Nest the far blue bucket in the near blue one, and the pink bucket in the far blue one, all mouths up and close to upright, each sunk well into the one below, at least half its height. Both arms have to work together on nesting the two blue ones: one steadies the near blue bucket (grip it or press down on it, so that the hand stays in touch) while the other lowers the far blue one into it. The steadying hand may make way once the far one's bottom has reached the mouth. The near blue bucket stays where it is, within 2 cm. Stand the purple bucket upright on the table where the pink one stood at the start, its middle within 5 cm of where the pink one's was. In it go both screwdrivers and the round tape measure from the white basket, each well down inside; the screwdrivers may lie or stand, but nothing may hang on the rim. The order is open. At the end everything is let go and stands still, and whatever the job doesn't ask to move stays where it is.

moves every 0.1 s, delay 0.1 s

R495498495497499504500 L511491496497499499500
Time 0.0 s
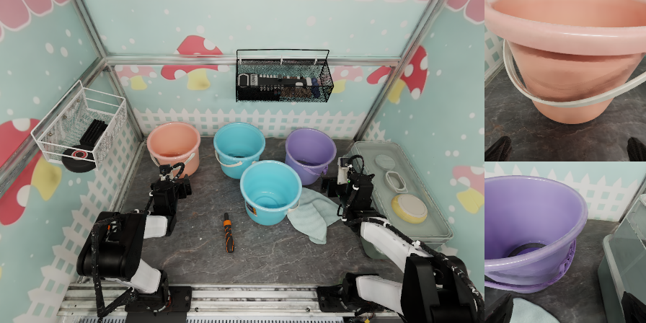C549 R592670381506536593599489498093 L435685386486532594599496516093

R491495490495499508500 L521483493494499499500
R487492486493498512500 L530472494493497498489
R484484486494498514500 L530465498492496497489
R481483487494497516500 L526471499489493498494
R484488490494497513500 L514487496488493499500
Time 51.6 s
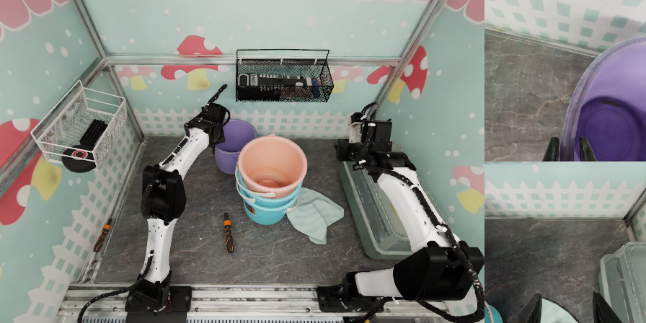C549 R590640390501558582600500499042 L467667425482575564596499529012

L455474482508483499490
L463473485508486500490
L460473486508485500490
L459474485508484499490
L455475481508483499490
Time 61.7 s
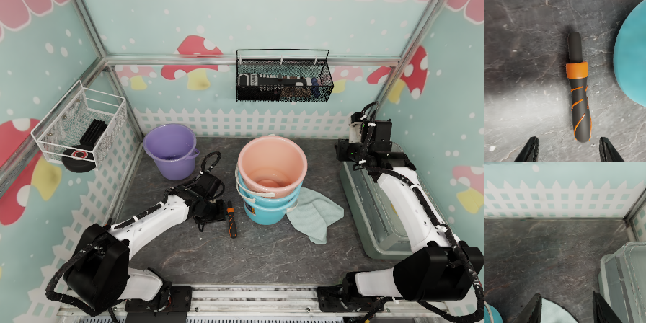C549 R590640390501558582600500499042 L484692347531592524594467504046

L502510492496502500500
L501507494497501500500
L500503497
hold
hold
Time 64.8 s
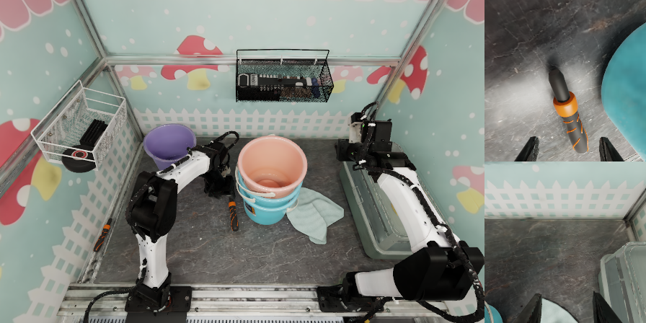C549 R590640390501558582600500499042 L490694368532594494594467489046

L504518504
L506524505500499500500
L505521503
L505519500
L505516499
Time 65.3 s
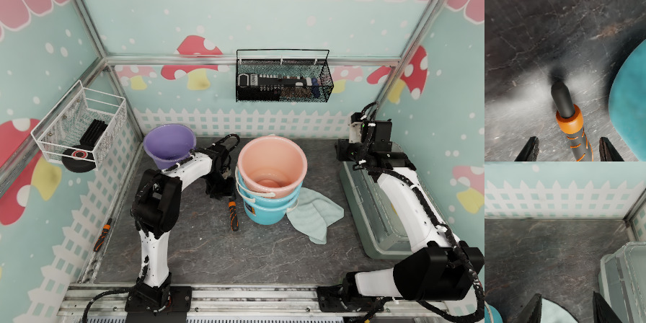C549 R590640390501558582600500499042 L490700370532594493594467489046

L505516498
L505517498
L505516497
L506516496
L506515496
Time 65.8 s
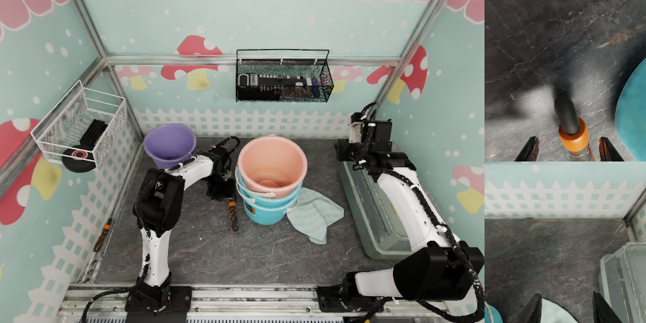C549 R590640390501558582600500499042 L491704371533594494594467489046

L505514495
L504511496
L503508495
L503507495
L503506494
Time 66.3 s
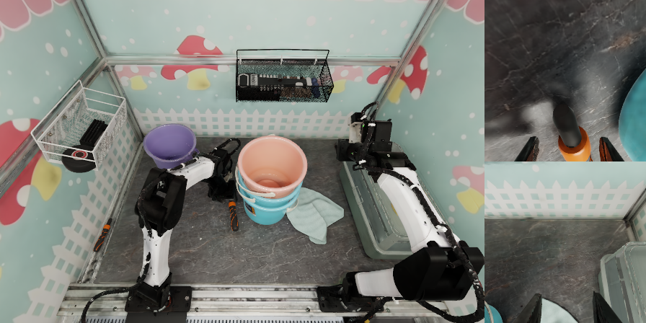C549 R590640390501558582600500499042 L492705371533594495594467489046

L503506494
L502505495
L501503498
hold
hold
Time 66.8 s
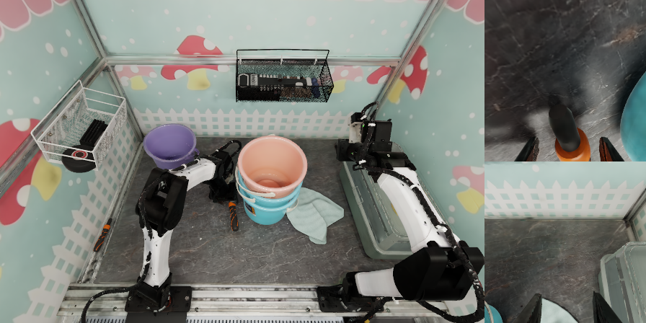C549 R590640390501558582600500499042 L493707370533594494594467490046

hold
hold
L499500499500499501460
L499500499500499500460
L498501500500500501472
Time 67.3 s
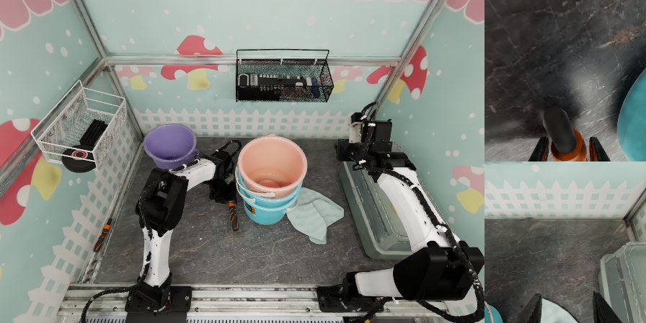C549 R590640390501558582600500499042 L493707370534594494593466490029

L497501500500500502472
L497501500500500502472
L493488500
L489476501
L479462504502499501490
L472448507505499499490
L465432518511497497490
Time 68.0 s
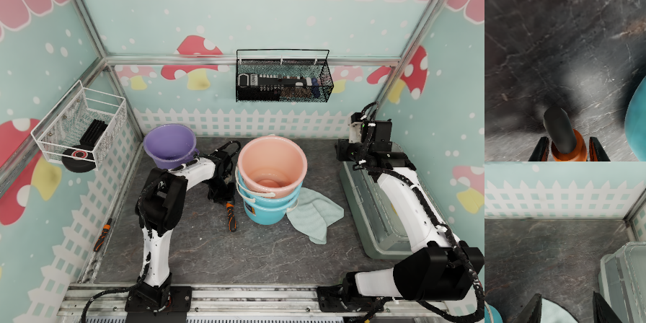C549 R590640390501558582600500499042 L488705368530595491595469492029

L461421525517497495490
L475437521515499496490
L476439520516499498490
L476439522516498499490
L470430528519496500490
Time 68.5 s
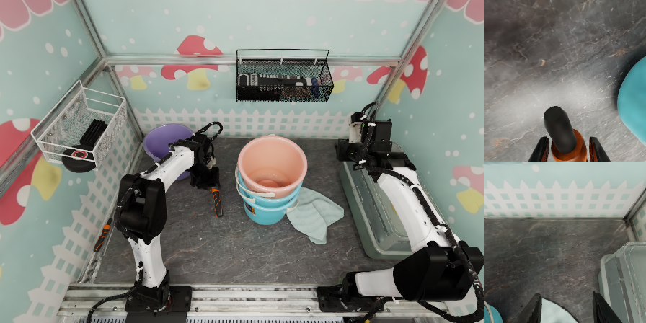C549 R590640390501558582600500499042 L476687376530595506595470493029

L476438524518496499490
L474434525520496500490
L472434525520496501490
L466428532522495502490
L459424538524494502490
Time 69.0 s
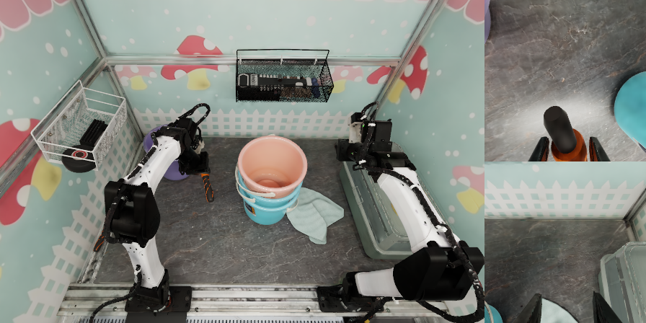C549 R590640390501558582600500499042 L465669386527593525596473496029

L470441527519496502490
L470446526518496502490
L468450528518496503490
L461441537521495503490
L453439545523493504490
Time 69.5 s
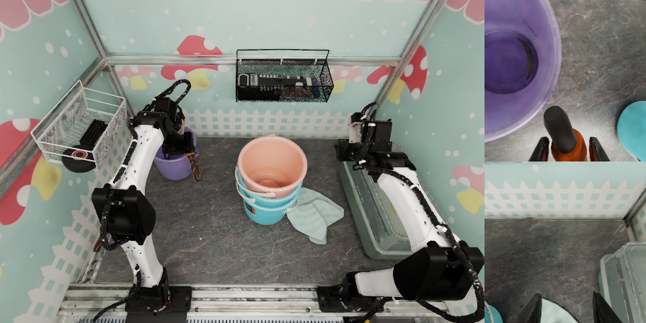C549 R590640390501558582600500499042 L451651398520587545597477500029

L451442546523493504490
L458456542520495505490
L464466538518496505490
L474473531515498504490
L479485533514498505490
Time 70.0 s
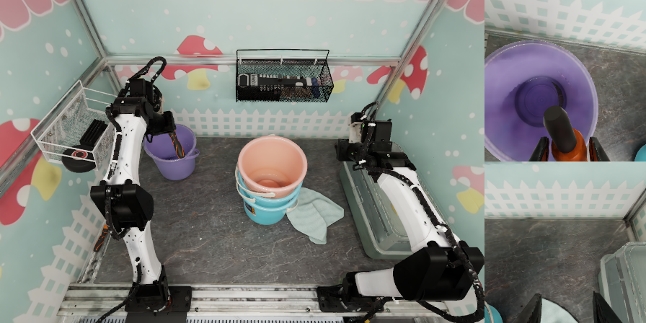C549 R590640390501558582600500499042 L434641412511579560598482506029

L480492536514499506490
L482496536513499506490
L484508534510499506490
L486517531508499506490
L489522528507499506490
